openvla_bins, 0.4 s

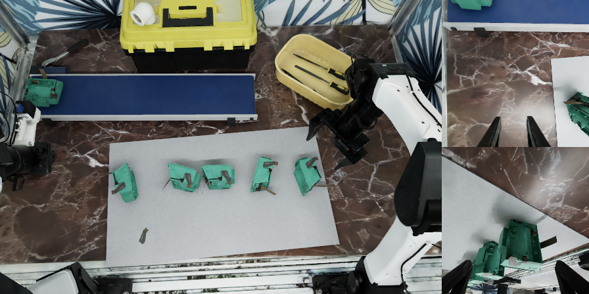R 248 9 833, -31 56 77, 62 73 -29, 92. L -393 20 781, 0 -3 100, 100 -2 0, 31. Camera 871, 0 -39 -92

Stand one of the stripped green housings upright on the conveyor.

126 137 129 119 132 140 254 128 128 128 128 128 128 85
